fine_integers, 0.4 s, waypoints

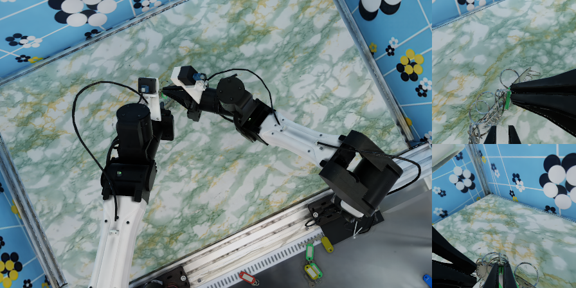R 474 17 158, 61 77 -17, 74 -63 -22, 3. L 451 53 154, 59 -34 -73, -50 -87 0, 10. Camera 281 -23 815, 4 -2 -100, -42 -91 0
47367,1694,15843,-18749,-6615,-14116,309,45142,5345,15404,26610,-7149,10556,1001

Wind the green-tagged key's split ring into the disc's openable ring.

47220,2009,17303,-18474,-6925,-14584,0,45122,5347,15541,26572,-7149,10476,948
